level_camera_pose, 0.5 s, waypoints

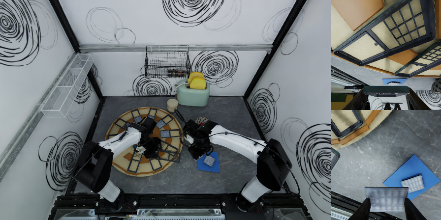R 167 778 339, -1 100 2, 84 0 55, 51. L -37 796 351, 46 88 -8, 17 0 99, 53. Camera 885, 0 77 64, 100 0 0
R542695335499600502584500555051 L491699338546588492517500599053

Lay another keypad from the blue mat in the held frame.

R526693333500600499599500489046 L491699338546588492517500599043
